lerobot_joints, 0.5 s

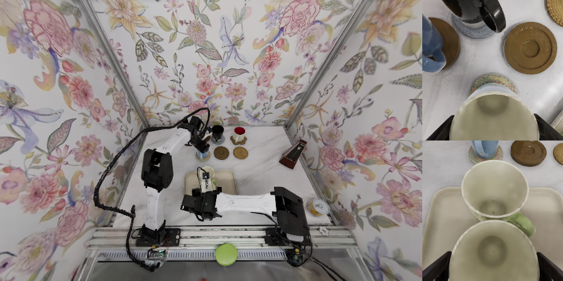R joints 79 114 85 -49 43 71, 194 77 94, 70 1 -72, 4 -100 3, 94. L joints -19 124 108 -52 12 25, 470 113 101, 28 -30 -91, -72 -69 1, 81. Camera -62 60 793, 64 0 -77, 0 -100 0
{"right_j1.pos": 79.0, "right_j2.pos": 114.0, "right_j3.pos": 85.2, "right_j4.pos": -48.6, "right_j5.pos": 42.8, "right_j6.pos": 70.6, "right_grip.pos": 99, "left_j1.pos": -19.3, "left_j2.pos": 124.2, "left_j3.pos": 108.1, "left_j4.pos": -52.3, "left_j5.pos": 11.5, "left_j6.pos": 25.0, "left_grip.pos": 85}

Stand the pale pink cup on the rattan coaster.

{"right_j1.pos": 79.0, "right_j2.pos": 114.0, "right_j3.pos": 85.2, "right_j4.pos": -48.7, "right_j5.pos": 42.8, "right_j6.pos": 70.6, "right_grip.pos": 62, "left_j1.pos": -19.2, "left_j2.pos": 123.8, "left_j3.pos": 107.4, "left_j4.pos": -52.4, "left_j5.pos": 11.7, "left_j6.pos": 25.0, "left_grip.pos": 100}
